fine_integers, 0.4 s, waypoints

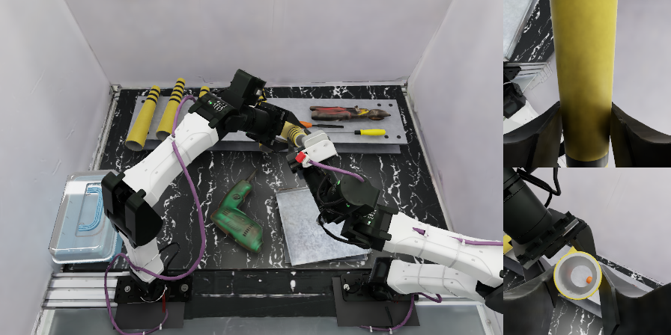R 246 -65 362, 91 37 17, 30 -90 31, 35. L 305 -68 296, 27 -70 -66, 68 -35 64, 43. Camera -174 33 940, 51 1 -86, 0 -100 -1
24645,-6511,36249,-18702,-6852,-23671,3510,30529,-6807,29551,20629,10020,-901,4311

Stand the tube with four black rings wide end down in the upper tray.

24645,-6511,36249,-18595,-6653,-23729,0,30484,-6840,29590,20672,10131,-941,7280
